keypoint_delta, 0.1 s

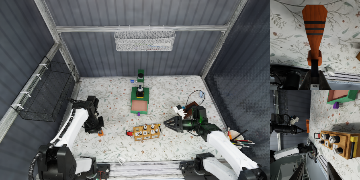R 177 712 327, -92 34 19, 36 93 9, 41. L -222 754 304, 10 99 -8, 94 -7 32, 12. Camera 880, -1 77 63, 100 1 0

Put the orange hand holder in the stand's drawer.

R503497487497472499490482513 L498487505486503504507501519
